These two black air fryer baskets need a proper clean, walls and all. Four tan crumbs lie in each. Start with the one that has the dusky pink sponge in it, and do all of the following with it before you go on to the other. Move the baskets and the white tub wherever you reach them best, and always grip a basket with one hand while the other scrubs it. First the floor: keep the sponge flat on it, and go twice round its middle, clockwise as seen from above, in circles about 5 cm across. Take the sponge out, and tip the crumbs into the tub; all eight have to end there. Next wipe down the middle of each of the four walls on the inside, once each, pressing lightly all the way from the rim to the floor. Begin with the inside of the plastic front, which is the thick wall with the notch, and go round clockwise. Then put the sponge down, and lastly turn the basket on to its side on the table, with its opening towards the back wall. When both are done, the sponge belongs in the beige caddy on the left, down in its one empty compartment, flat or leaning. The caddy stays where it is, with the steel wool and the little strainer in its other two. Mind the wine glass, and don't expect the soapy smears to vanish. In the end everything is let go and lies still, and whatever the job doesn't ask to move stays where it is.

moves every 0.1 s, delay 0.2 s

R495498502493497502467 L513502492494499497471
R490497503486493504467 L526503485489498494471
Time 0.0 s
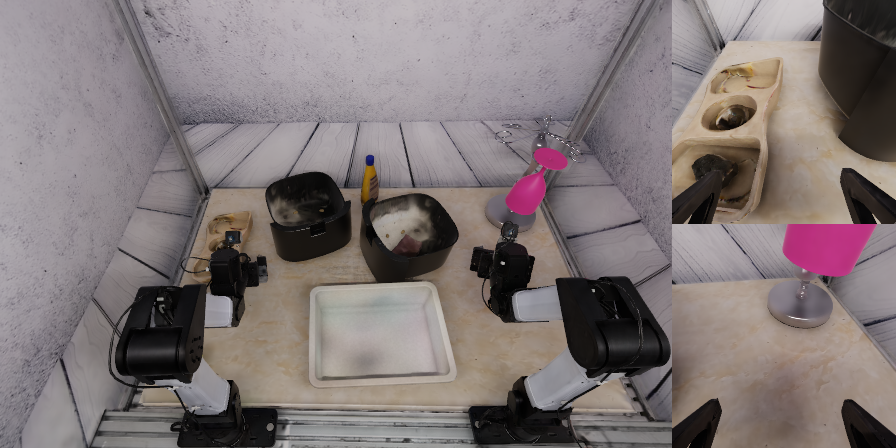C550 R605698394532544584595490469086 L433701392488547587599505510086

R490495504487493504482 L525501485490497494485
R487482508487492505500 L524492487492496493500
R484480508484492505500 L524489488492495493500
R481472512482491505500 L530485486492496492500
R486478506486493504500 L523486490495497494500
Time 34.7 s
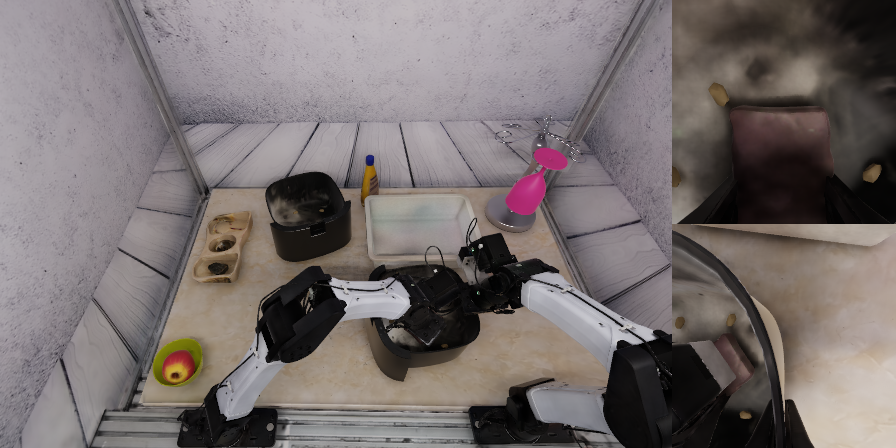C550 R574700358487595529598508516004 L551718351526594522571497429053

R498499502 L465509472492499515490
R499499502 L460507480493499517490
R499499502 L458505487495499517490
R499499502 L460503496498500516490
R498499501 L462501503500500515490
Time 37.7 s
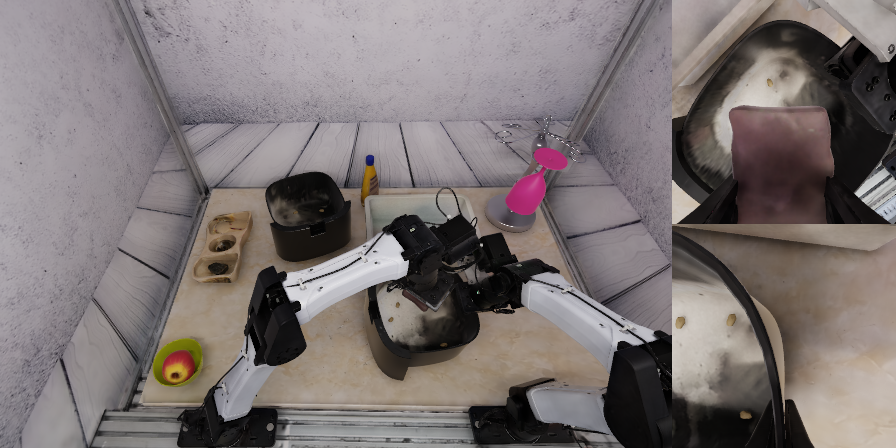C550 R574700358487594530598508517004 L544674350519595524575502434053

L497500501
hold
hold
hold
hold
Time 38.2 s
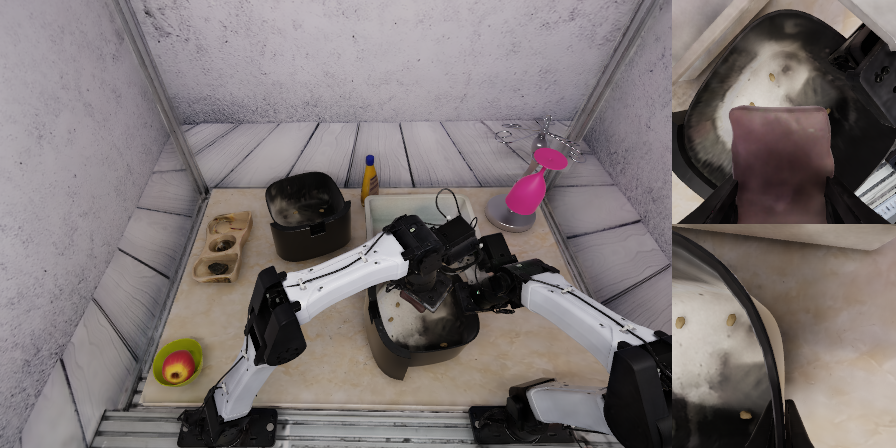C550 R574700358487594530598509517004 L543675350517596524575503434053

hold
L501497500
L501497500
L501497500
L501497501
L488490504501501498490
L476482508501502498490
L475480508501502497490
L471475513501503496490
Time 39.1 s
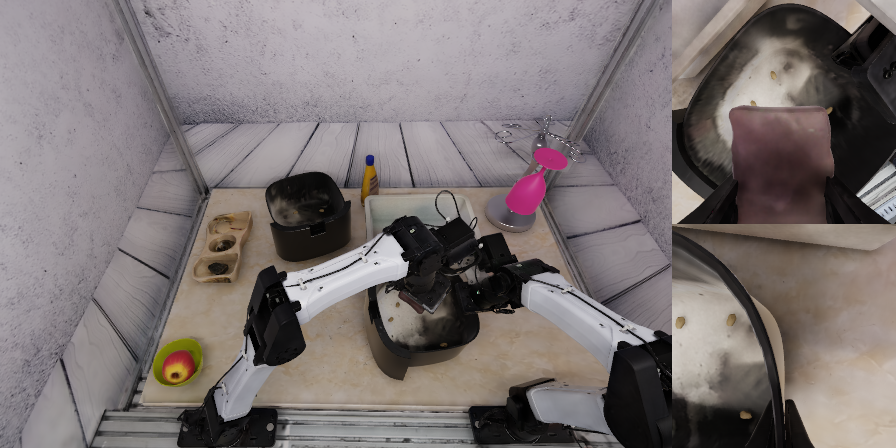C550 R574700358487594530598509517004 L541675350515596524575504434053

L468478512500504496490
L465483512499505497490
L463488514499505496490
L463492515500505495490
L465496515500506495490
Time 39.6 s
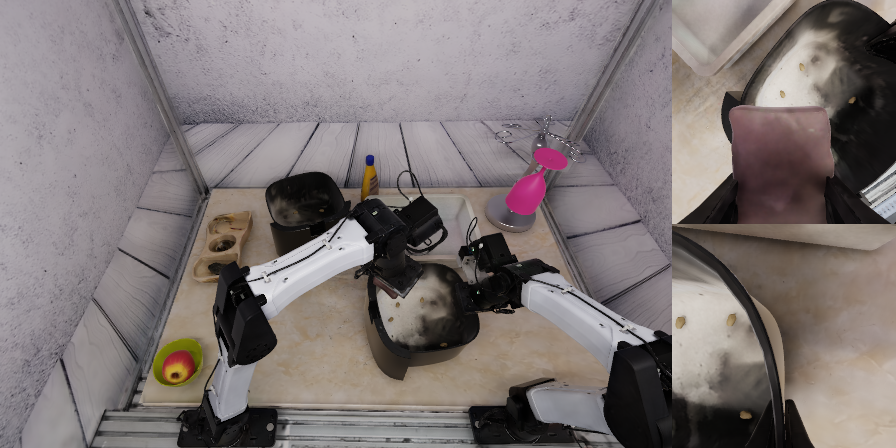C550 R574700358487594530598509517004 L525668357517595525576504435053

L468501515500506495490
L470505516501506495490
L470509515501506495490
L483504511501506495490
L485505511502505495490
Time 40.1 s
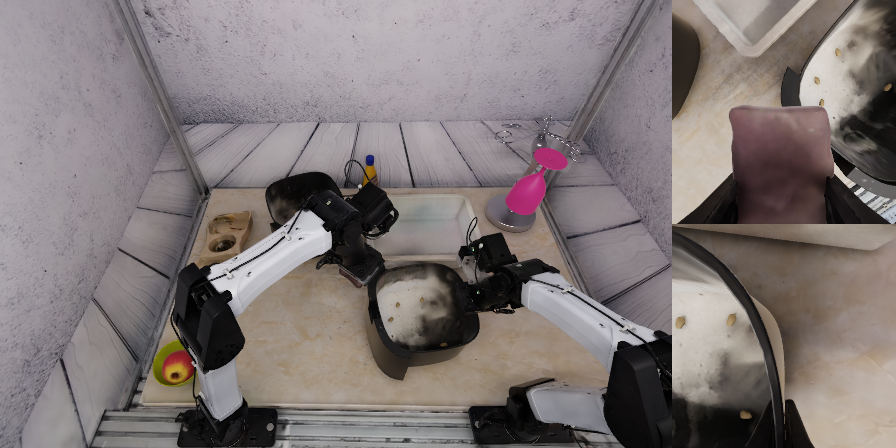C550 R574700358487594530598509517004 L509671363517596524576503435053

L483509512502505494490
L474516512502504495490
L480510511502504495490
R499492499 L484509511503504495490
R498483498500500501497 L484511512504505495490
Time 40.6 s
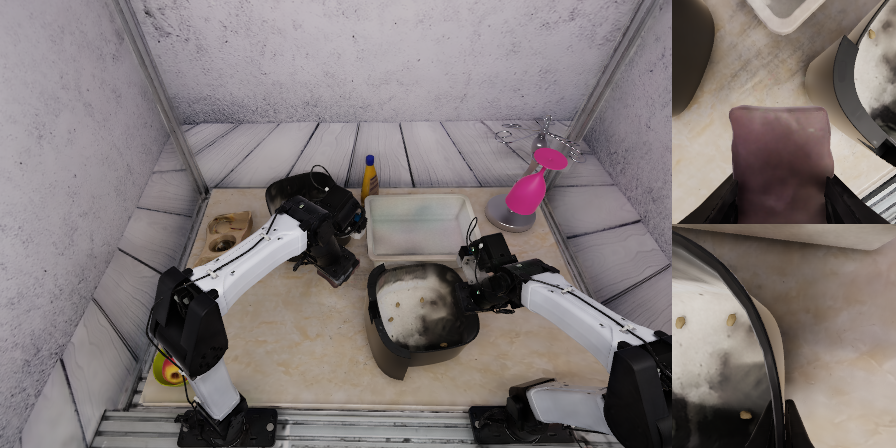C550 R574700358487594530598509517004 L496678367517596523576502435053

R497475498 L476517512503504495490
R496475500501499502497 L482512511503504495490
R495466505505498503497 L484511511503504495490
R495460506508496503497 L484513511504505495490
R495452506510494502497 L477518511504504495490
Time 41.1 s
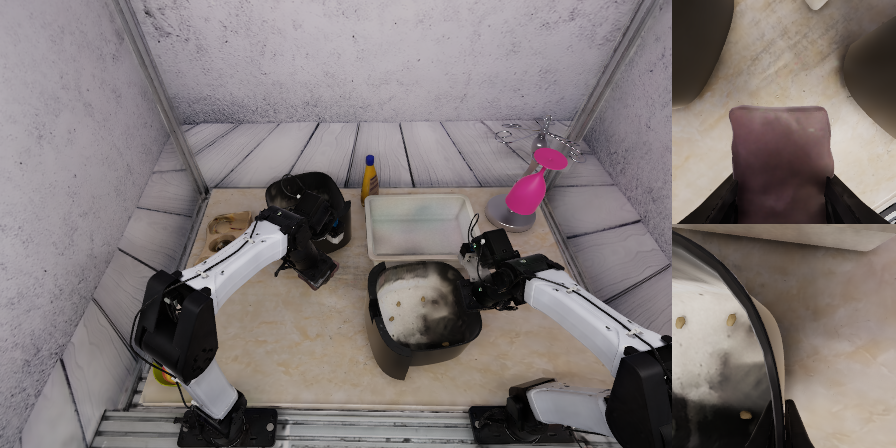C550 R574696358487595529598509517004 L485686370517596523576502435053

R495460506509494502497 L483513509503503495490
R496461508511493501497 L484512510504504495490
R498462509513492499497 L484513510505504495490
R500457510515491497497 L476519510505504495490
R500462510514493498497 L483514508504504496490
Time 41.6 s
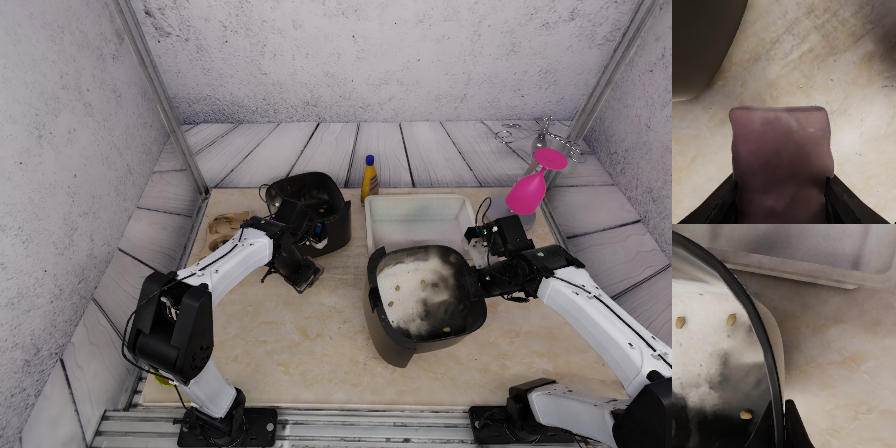C550 R573682360483591538597509522004 L475694372517596524577502436053

R501458517516494497497 L486514510505504495490
R502456522518495497497 L486517511506504495490
R504453525520495496497 L481523509505503495490
R504449530522495496497 L485525508504502496490
R505447534524496495497 L494524508504503496490
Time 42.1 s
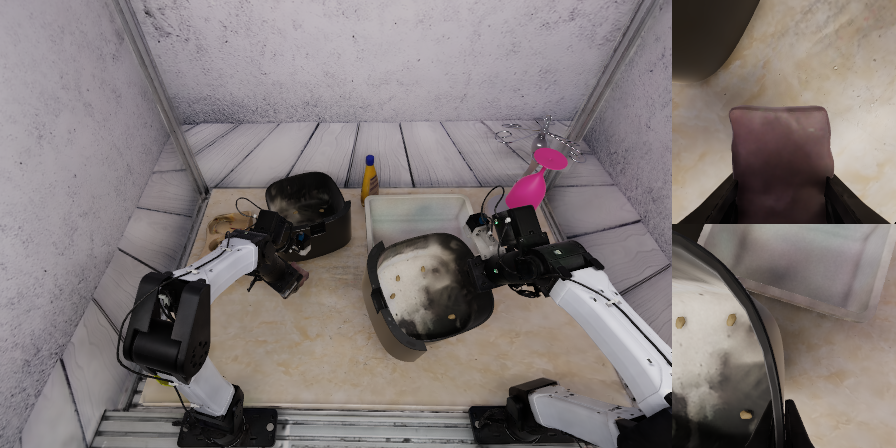C550 R572670363480585549594502534004 L463704373517595526578503438053

R505443539526497495497 L500527508503503496490
R504453534522499497497 L502520507502502496490
R504453538521501497497 L503517504501502496490
R505453542521501496497 L504514502500502496490
R505448547523501496497 L504518498498502496490
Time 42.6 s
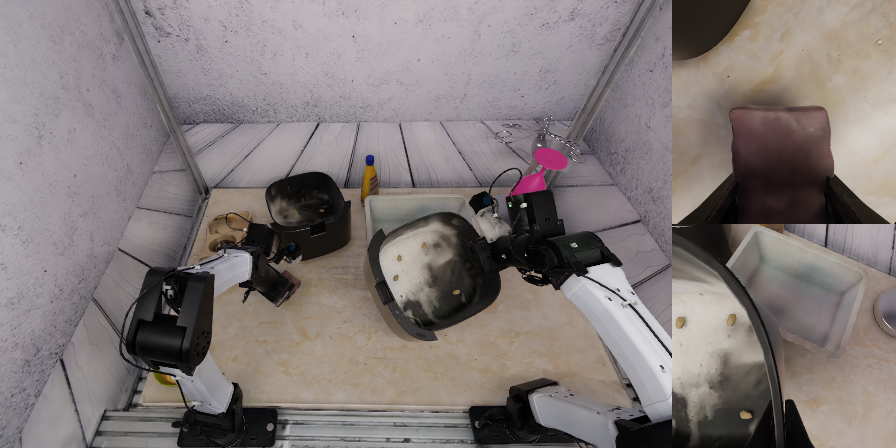C550 R572657369479576562591491541004 L459713374517595528578504438053

R506453542522503497497 L504516497497502496490
R506449543523503497497 L504511499498502496490
R505446545524503497497 L505505501500502496490
R506442550525504496497 L505504501500502496490
R507448544523505498497 L504504500499502496490
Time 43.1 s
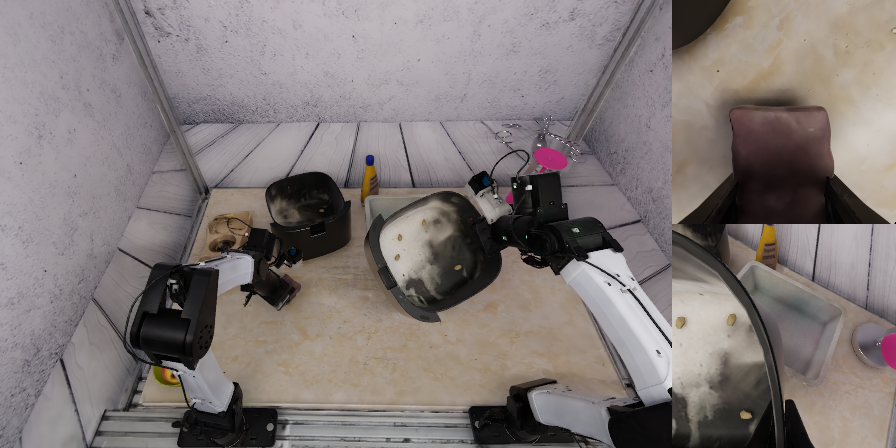C550 R572649378479569569588482544004 L459716374517595526578503438053

R508445544524506497497 L504504499499502496533
R509442546525506497497 L504504499499502497533
R508438550526506496497 L503503499499502498528
R509443544524507497497 L502502499
R510441545526507497497
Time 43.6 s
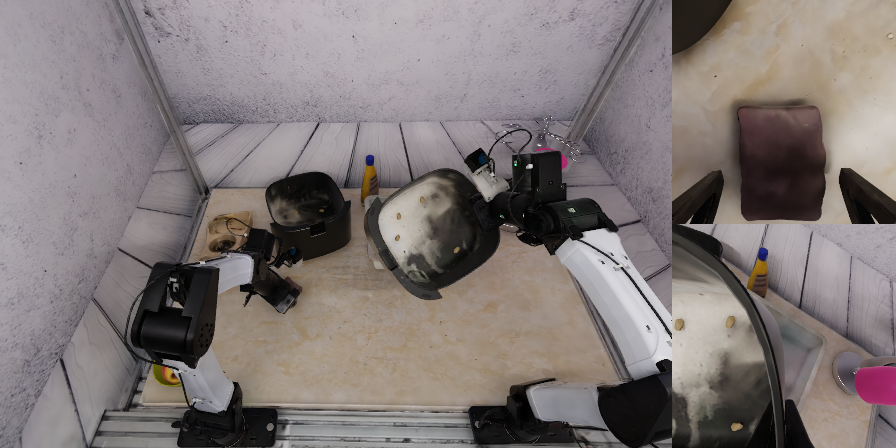C550 R571641389479561576585473546004 L460717374520594526578501437084

R511438546527508496497
R511434551528508494497
R512440543525509496497
R514445533523510498497
R515443533525511497497 L499495498
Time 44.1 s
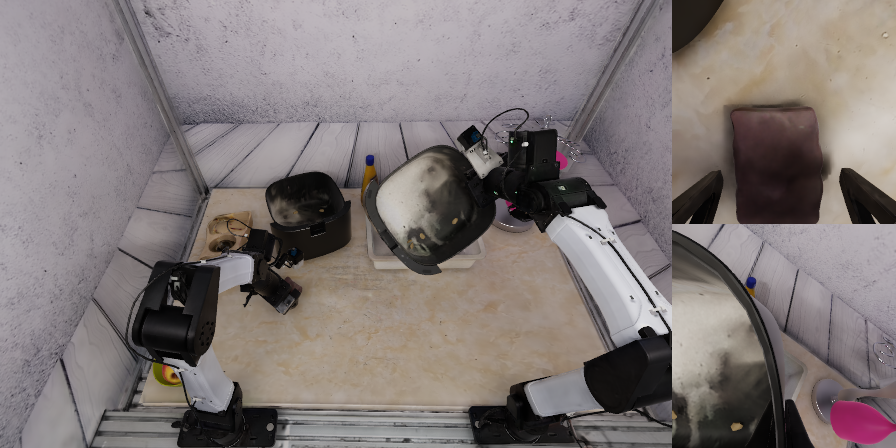C550 R570633401479553582580462545004 L461717374521594525577500436085

R513438540527511495497 L499490497498500501500
R513431550530511494497 L499486495
R515435542528512496497 L499485498
R515431541531512495497 L501479505506500497500
R513427540532512493497 L503474511513500493500
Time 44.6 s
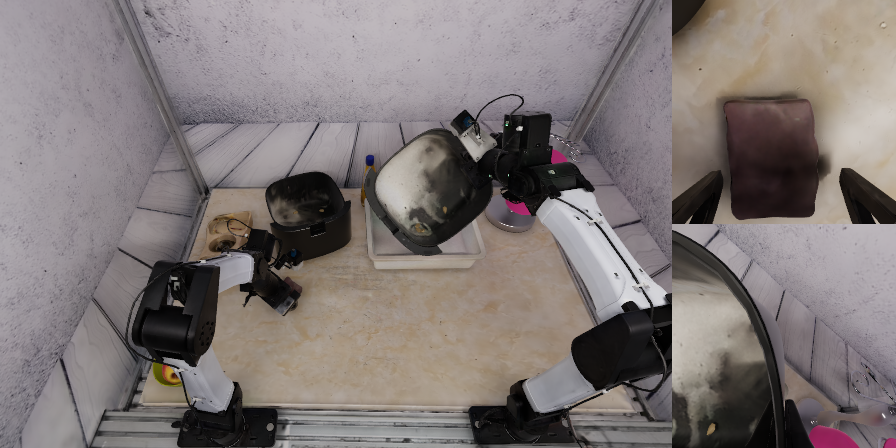C550 R569627411480545587576451543004 L460717372520595522577498436085

R514431534530512495497 L503476511512500493500
R516432531529513496497 L504480510512501494500
R514428529532513494497 L504485508514502492500
R514430523530513496497 L503489505512501493500
R512424529534513493497 L502487506516501490500
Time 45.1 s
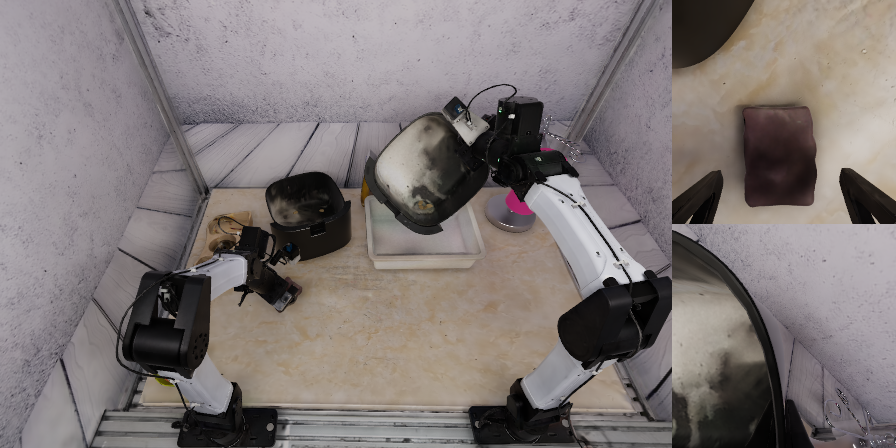C550 R568622421482536592570439538004 L460712374526592530577499437085

R514428521531514497497 L504485510514501492500
R516430516529514499497 L504486509512501495500
R515425513532514497497 L504486510515502493500
R516427510531514498497 L503488507513502494500
R517429509529514500497 L502489505510501495500
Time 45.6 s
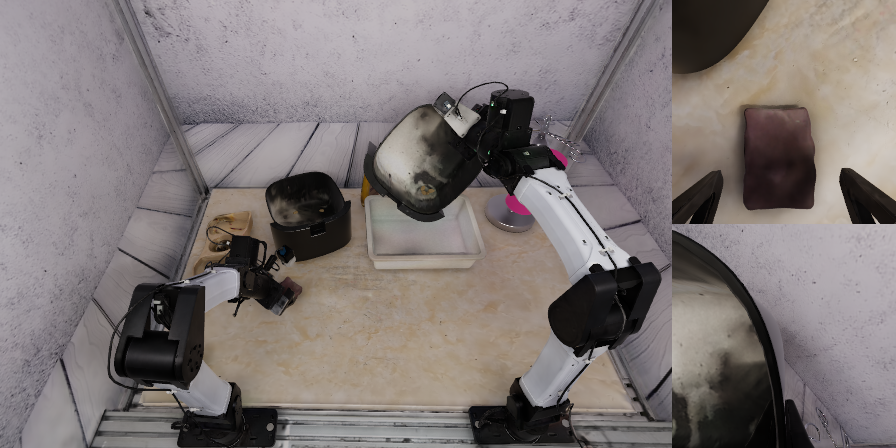C550 R566618428483527595562428532004 L460711374534585540577499437085

R516424511533515498497 L503486508514501493500
R518427509531515499497 L504486508513501494500
R518428508530515501497 L503488506510501495500
R517423504533515499497 L503485509514501493500
R518424501532515500497 L502486509513501494500
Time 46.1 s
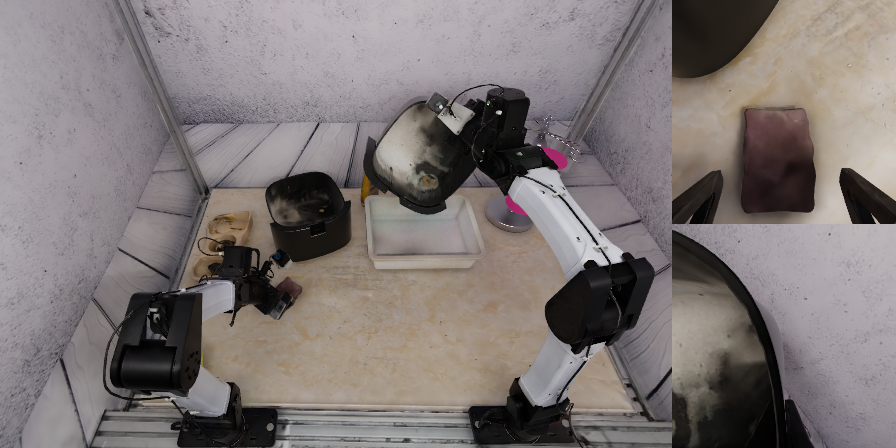C550 R564616431483521596556422527004 L460712373539580546577499437085

R519426500530516501497 L501488506511501495500
R518424499534516499497 L503485508514501493500
R520429499531516500497 L503485508513501494500
R517427494535516497497 L502486505517501491500
R516428489538516494497 L501482507521501488500
